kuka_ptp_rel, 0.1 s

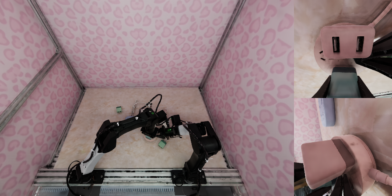R joints 10 99 35 -3 -62 26, 251 -109 43, 1 90 -43, -2 -43 -90, 0. L joints -59 133 119 -79 0 -33, 235 -70 70, -2 5 -100, -42 -90 -4, 39. Camera -114 -64 891, 64 1 -77, 0 -100 -1

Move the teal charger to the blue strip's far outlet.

R: PTP_REL {A1 -0.02, A2 -0.43, A3 0.32, A4 0.08, A5 -0.30, A6 -0.24}
L: PTP_REL {A1 0.00, A2 0.19, A3 1.45, A4 -1.12, A5 0.09, A6 -0.04}
L: GRIP(0.0)
